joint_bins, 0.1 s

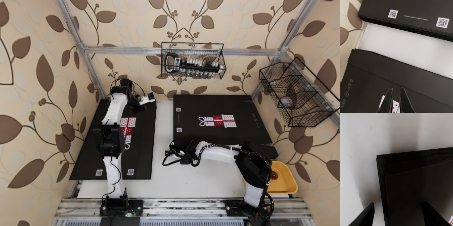R joints 55 109 69 -36 21 -36, 272 -19 40, 43 -1 -90, 90 -2 43, 66. L joints -1 124 121 -66 29 69, 496 220 182, 32 -48 -82, -93 -30 -19, 9. Camera -123 79 885, 64 -1 -77, -1 -100 1

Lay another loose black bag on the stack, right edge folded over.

135 123 116 140 140 131 137 128 128 128 128 128 128 22
